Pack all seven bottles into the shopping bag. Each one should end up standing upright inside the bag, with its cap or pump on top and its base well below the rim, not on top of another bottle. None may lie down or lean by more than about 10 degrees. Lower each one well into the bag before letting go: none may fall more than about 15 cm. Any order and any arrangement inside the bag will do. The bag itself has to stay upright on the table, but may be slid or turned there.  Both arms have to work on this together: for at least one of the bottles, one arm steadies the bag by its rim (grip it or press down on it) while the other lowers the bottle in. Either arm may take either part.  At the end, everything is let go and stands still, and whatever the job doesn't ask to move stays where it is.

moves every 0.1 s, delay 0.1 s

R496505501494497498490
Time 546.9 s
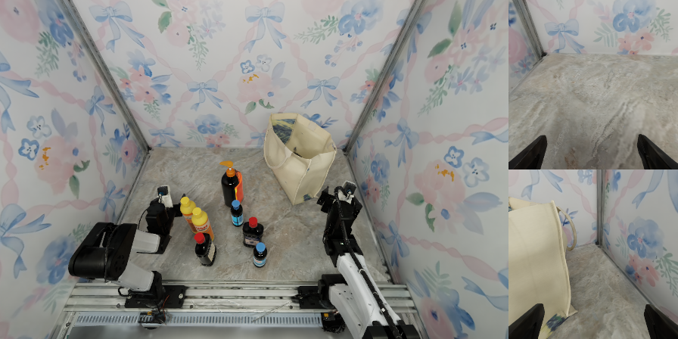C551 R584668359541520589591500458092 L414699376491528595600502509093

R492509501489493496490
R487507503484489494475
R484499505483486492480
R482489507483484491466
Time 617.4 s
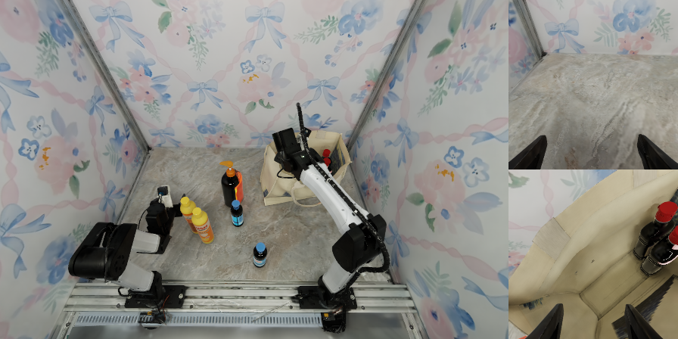C551 R537651390517565574589523460056 L414699376491529595600502509093

R450467492509478504500
R451469491509477504500
R453471491508478504500
R453473490508478504500
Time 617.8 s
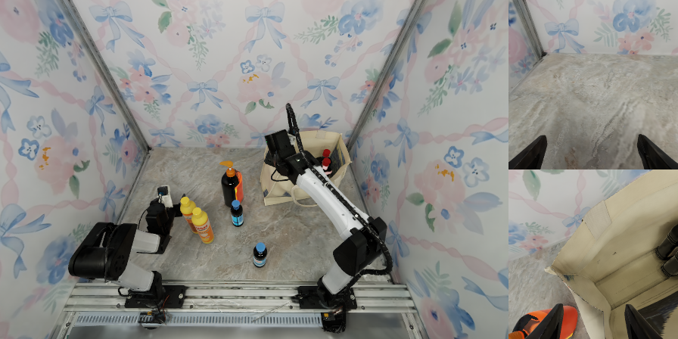C551 R525647388503563578594525477056 L414699376491529595600502509093

R452475489508477504500
R449479487507475503507
R447483486507474502507
R459485489506479502500
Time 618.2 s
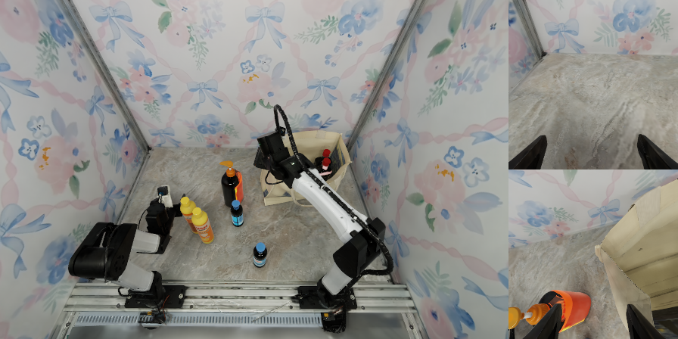C551 R513646385487562578596526496061 L414699376491529595600502509093

R459493489506478500512
R460499489505478499512
R464500490505480499507
R465500491505481499500
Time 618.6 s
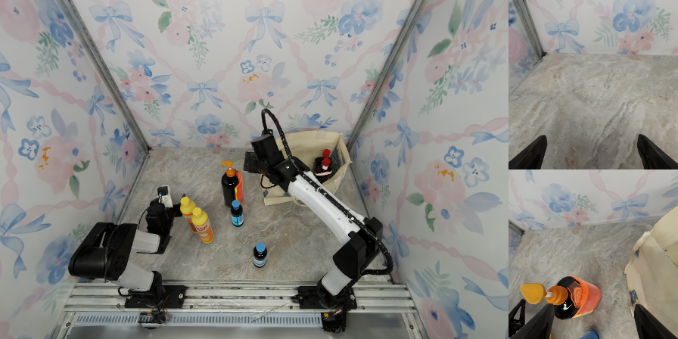C551 R503647382474561575596525513074 L414699376491529595600502509093

R468501494505482499500
R469504495505483498500
R471505496504485498500
R475504497504487499500
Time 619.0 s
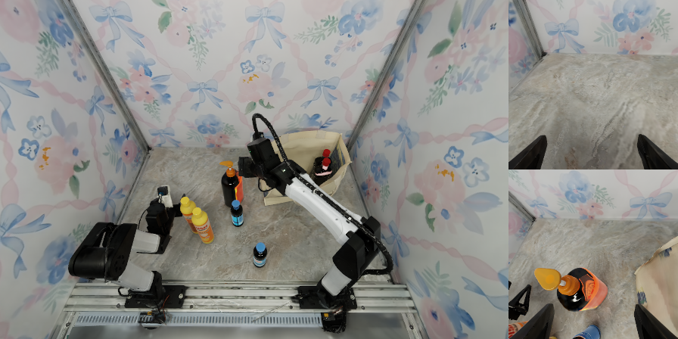C551 R498649379466561572594522526074 L414699376491529595600502509093

R478505499503489499500
R480506499502490499500
R480506499502491499500
R480507498502491499500
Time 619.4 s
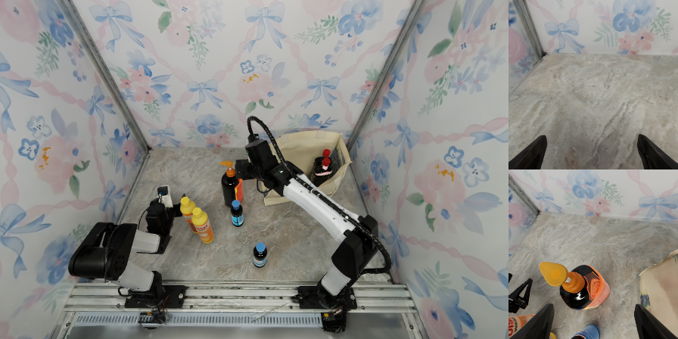C551 R495651379463561570593520532074 L414699376491529595600502509093

R480507498502492499500
R481507499502492499500
R483505499502493500500
R486503500502494500500
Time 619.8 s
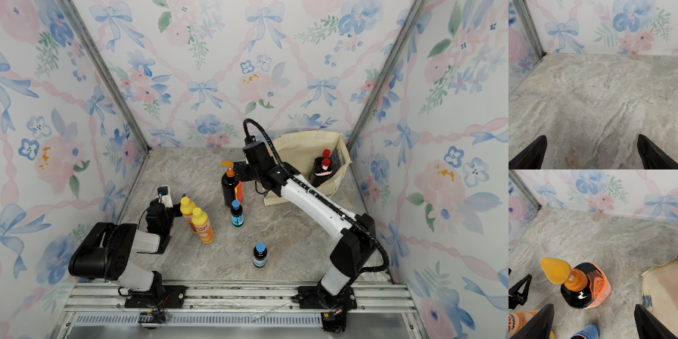C551 R493653379462562568592518535074 L414699376491529595600502509093

R487500499502494501500
R487499500503495501500
R487499500502495501500
R487499500502495501500
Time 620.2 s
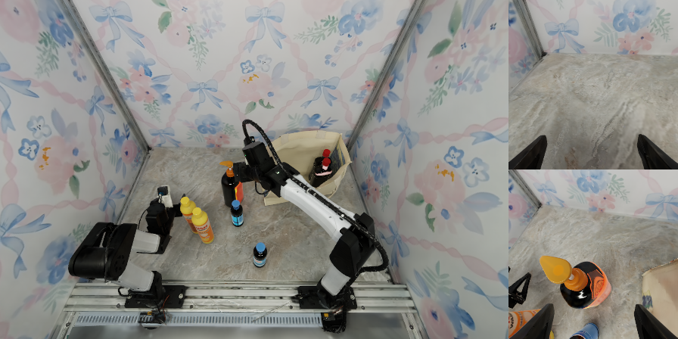C551 R493654379461562568592517536074 L414699376491529595600502509093

R489499500502496501500
R492498500502497501500
R496497500
R498499500
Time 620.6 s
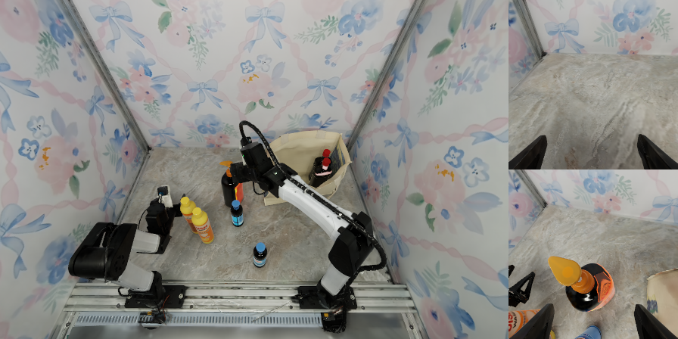C551 R490654379459561568590517540074 L414699376491529595600502509093

hold
hold
R501502499
hold
